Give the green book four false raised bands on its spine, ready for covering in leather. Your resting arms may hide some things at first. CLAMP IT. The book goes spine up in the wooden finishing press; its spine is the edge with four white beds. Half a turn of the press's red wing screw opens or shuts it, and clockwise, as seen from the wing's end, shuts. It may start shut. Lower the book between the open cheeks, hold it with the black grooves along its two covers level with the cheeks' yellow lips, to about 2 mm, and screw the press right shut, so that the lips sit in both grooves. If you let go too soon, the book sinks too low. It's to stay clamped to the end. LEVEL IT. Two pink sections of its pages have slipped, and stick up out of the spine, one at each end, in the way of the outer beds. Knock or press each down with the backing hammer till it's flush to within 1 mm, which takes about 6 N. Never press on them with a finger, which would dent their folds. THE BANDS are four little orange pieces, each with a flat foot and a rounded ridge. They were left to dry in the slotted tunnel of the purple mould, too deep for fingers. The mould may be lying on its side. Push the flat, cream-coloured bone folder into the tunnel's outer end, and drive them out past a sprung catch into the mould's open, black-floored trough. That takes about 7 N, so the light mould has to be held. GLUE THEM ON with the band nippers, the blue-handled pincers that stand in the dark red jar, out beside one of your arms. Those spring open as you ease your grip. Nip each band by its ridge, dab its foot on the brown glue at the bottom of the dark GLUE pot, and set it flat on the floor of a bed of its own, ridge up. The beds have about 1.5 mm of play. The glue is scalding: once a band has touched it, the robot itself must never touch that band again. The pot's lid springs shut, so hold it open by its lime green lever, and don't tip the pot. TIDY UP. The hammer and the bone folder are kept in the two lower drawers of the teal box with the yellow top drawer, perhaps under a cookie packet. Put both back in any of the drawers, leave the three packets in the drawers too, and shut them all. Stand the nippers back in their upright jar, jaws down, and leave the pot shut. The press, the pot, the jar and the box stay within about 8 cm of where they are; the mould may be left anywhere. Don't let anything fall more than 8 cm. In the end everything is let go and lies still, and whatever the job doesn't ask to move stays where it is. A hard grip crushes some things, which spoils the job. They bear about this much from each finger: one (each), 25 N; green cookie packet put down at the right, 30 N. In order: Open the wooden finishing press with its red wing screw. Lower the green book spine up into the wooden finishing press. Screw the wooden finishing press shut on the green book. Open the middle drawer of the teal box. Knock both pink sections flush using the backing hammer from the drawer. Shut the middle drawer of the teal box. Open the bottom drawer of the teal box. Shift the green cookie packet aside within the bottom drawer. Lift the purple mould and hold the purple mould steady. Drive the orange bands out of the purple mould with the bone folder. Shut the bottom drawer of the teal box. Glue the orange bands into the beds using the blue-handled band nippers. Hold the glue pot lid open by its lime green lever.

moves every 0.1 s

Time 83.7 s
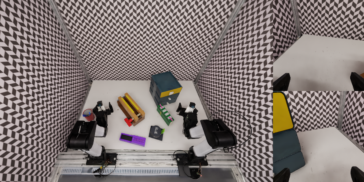C552 R603698374518513598598507481094 L432697372479512597598499522094

R496518493487497499500 L512517494490510509500
R492536486474494497500 L523534487479520519500
R489526484473492497500 L532535476477530526488
R486515485476491497500 L537526468479536529488
R482507484479489497494 L542515461485541530484
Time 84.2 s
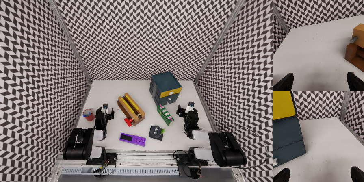C552 R601700371513529595599502485093 L440704365499527596597523495080

R479507482479487497494 L546510457490545529490
R472511476476484497494 L548515451493548527486
R466512471475481497500 L548521445493549525490
R456512464474476497494 L547523442495549524486
R451512457473473496495 L547520441498549523490
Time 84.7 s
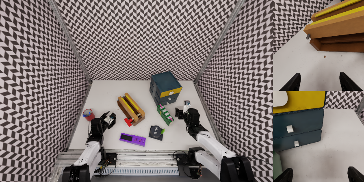C552 R589697364495548588600498507084 L454702349537533587569553450058

R443505455474468497493 L544516442501547523486
R437498455476465497495 L542513444503546523490
R445499465478470498495 L543497450513548524487
R456503473478475497500 L544480457522550523491
R476510485481484497500 L531475477530541523493
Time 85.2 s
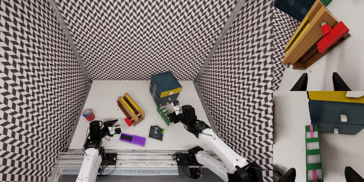C552 R567694355468567567591501542077 L467701334566539564516576437038

R487512492484490497500 L516478493533531523500
R494508493490494498500 L515494499529524520500
R496503495494496499500 L519502500524522517500
R497499496498498500500 L521504498518518512500
R497498498 L519508495511515508500
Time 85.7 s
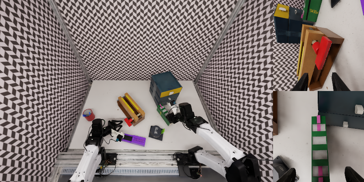C552 R565698353467575557588504547077 L474701332576539552483590459036

R498498498 L510505497506508505500
R498498498 L505501500504504503500
R498498499 L502499501503501501500
R498497499 L501499500
R498497500
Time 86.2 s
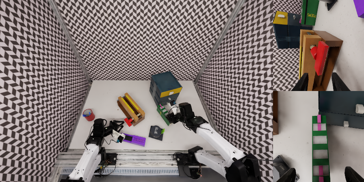C552 R565697353466575557588504547077 L475702331577539551478591464036

R498498500
hold
hold
hold
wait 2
R497500510504499502500 L504491513511499502500
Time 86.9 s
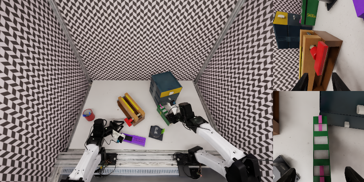C552 R564697353466575557588504548077 L475702331577538551478591465036

R493501520508499503500 L506482527522497505500
R492511523507500503495 L515497523515500505500
R494524521504501502495 L519512515504502504500
R496531516501501501489 L515515508493499498494
R496531515501501500491 L509509506487494493494
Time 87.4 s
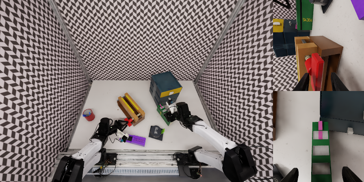C552 R562703359464573559587504549066 L482707334578541547472591468032

R497529511499501500488 L503500506481487486490
R498530506497501499492 L501495506475484481493
R499523502498500499495 L499498505468481477490
R500515500 L499499504464480475493
R501509499 L499500503462479474500
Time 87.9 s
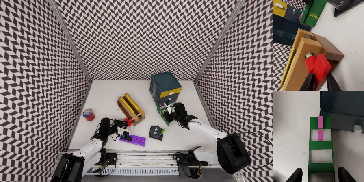C552 R560710361464574557587504549057 L483706335579538549499580440020

R501507499 L499501503460479473500
R502508498 L498501503459479473500
R502509497 L498502502458479472500
R502508498499501500464 L499502502458479472500
R501506499499501500464 L499503501457479472500
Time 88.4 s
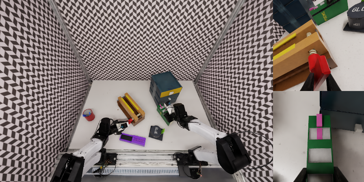C552 R561711361464574557587504549039 L483706336579535551536541416018

R501503500499501500480 L499503501457479472500
R501503500499501500483 L499503501457479472500
R501503500499501500483 L499504501457479472500
R501503500499501500483 L499504500457480473500
R501503499 L499504500457480473500
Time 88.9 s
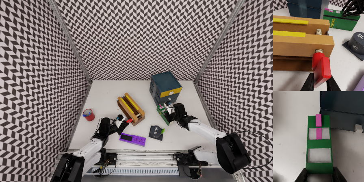C552 R561711361464574557587504549038 L482706337577534554561486422018

R501503499 L499504499457480473500
R501503499 L500504499457480472500
R501503499 L500504498457481472500
R501503499 L500504498457481472500
R501503499 L501504497457481471500
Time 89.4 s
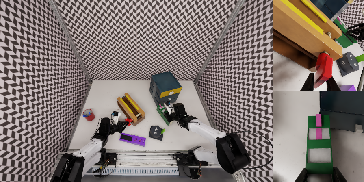C552 R560711361464574557587504549038 L481706338575535557563436456018

R501503499 L501504497457482471500
R501503499 L502503497457482471500
R501503498 L502503497458482471500
R501503498 L502503497459483472500
R501503498 L502502497464485475500
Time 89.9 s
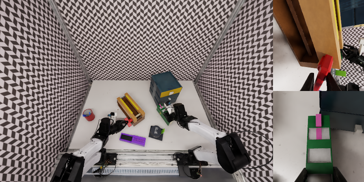C552 R560711361464574557587505549038 L481707337573537558542409505018

R501503498 L502502497468487478500
R502503498 L502502497476491484495
R502503498 L502501497483494488495
R501503498 L502501497489497492500
R501503498 L502501497492499495500
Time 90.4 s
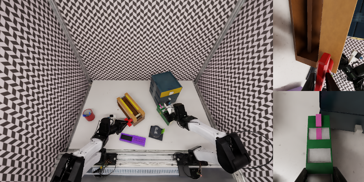C552 R560711362464574557587505549038 L481707337572538558525408529016

R502503498 L502501498495500497511
R502503498 L502501498496501498512
R501503498 L502501498497501498508
R501503498
R502503498
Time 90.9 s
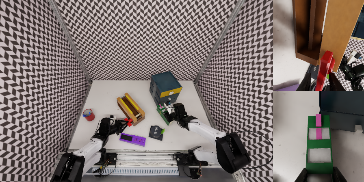C552 R560711362464574558587505549038 L482708336574538555523408533027

R502503498
R502503498
R501502498
R501503498 L500499501
R501502498
R501502498 L500498501
R501503498 L500498501
R501503498 L500498502
R501502498 L500499502
R501502498 L500498502
R501502498 L500498501
R501502498 L500498501
R501502498 L500498502
R501502498 L500498502
R501502498 L500498501
R501502498 L500498501
R501502498 L500498501
R501502498
R501502498
R501502498
R501502498
R501502498
R501502498
R501502498
R501502498
R501502499
R506503485492500497490
R512504470485500494490
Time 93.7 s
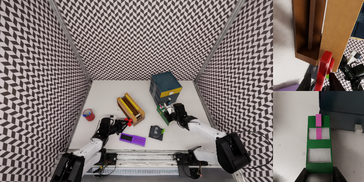C552 R561711361465575556588505548038 L482708336574538556523408533027

R514484467484500493490
R514463469487501494490
R512437477494503497490
R509416485503505500490
R496396501515506505490
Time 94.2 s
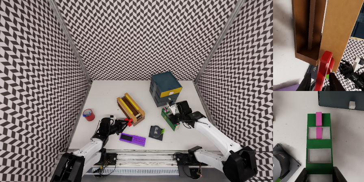C552 R567698348473586543590506544038 L482708336574538556523408533027

R485387511523505508490
R462408521520500508490
R446430529516497508490
R430453538511494506490
R422464544509494505490
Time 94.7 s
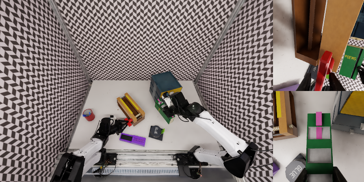C552 R549678353469583546586504550038 L482708336574538556523408533027

R419462548509494506490
R417457550510494507490
R419455549511495508490
R421456547511495508490
R429458543511496509490
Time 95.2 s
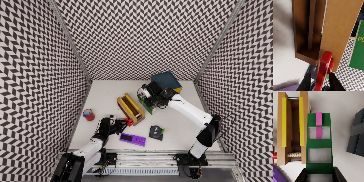C552 R518675368467585541581503558038 L482708336574538556523408533027

R436458542511498509490
R434456542515500514490
R427452543519502519490
R429470523517500517490
R433487506514497515490
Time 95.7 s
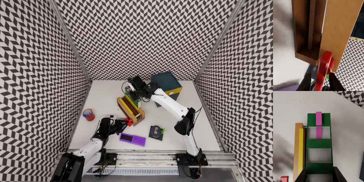C552 R494673378462580546580504560038 L482708336574538556523408533027

R458501497509498510490
R477505501507499507490
R488492511508501509490
R488473518511502512490
R490468516510502511490
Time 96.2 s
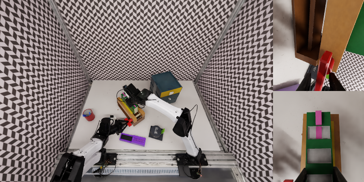C552 R487684373462582542578503563038 L482708336574538556523408533027

R491467514509501510490
R492467514509501510490
R492467514509501510490
R492467514509501510490
R491468513509501510490
R490469510509500509490
R491472506507500508490
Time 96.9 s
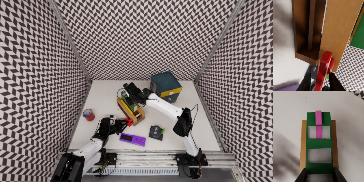C552 R487681376460579547579504562038 L482708336574538556523408533027

R494477504505500506490
R496486502503500504490
R498497500
R500506499
R501509499
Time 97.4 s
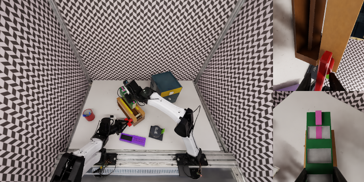C552 R485674378455574551579506562038 L482708336574538556523408533027

R501509499
R501509499
R501508499
R501508499
R500506499
R500505499
R500503500
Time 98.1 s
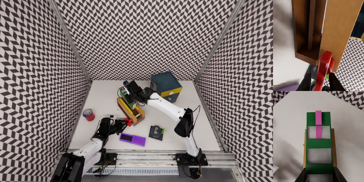C552 R486675377456575550579505562038 L482708336574538556523408533027

R500503500
R500503500
R500503500
R499508500
R498513501500500498490
R498519500499500497490
R497520501
R497523502499500498490
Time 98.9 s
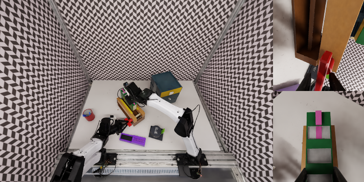C552 R486680377458577549579504561038 L482708336574538556523408533027

R497526502498500498490
R496525502498500498490
R495527503498500498490
R495532504497500498490
R495535504496500497490
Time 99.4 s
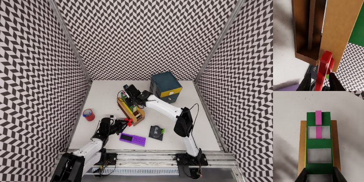C552 R486687377460578547579503561038 L482708336574538556523408533027

R496529503496500498490
R495526502497500498490
R495524502497500499490
R495524503497500499490
R496522502497500499490
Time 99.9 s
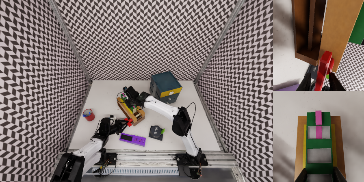C552 R485693377461580546579503561038 L482708336574538556523408533027

R497522502497500498490
R497521503
R497519504
R498520504
R498520504
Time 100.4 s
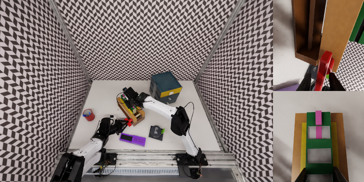C552 R485696378462581545579503561038 L482708336574538556523408533027

R498519503
R498517502
R498515501
R498514500497499499490
R498514500497499499490
